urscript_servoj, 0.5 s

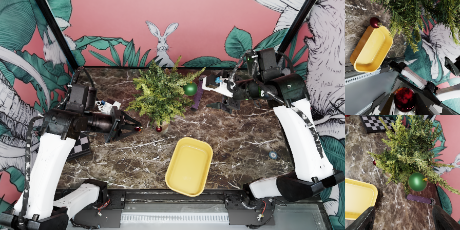R joints 22 80 107 -75 -30 -60, 261 -111 383, 37 68 -64, 91 -12 39, 79. L joints -12 58 76 -73 50 -55, 166 136 324, 17 -83 -53, 36 -45 82, 27. Camera -162 28 924, 53 -2 -85, 0 -100 2
servoj([0.3768, 1.3939, 1.8760, -1.3160, -0.5162, -1.0432]) # right
rq_move(41) # right
servoj([-0.2069, 1.0155, 1.3191, -1.2813, 0.8766, -0.9667]) # left
rq_move(182) # left

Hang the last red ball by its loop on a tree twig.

servoj([0.7701, 1.3173, 1.8241, -1.2542, -0.1673, -0.8544]) # right
rq_move(38) # right
servoj([-0.0339, 0.9635, 1.2537, -1.2854, 0.9467, -1.0674]) # left
rq_move(197) # left
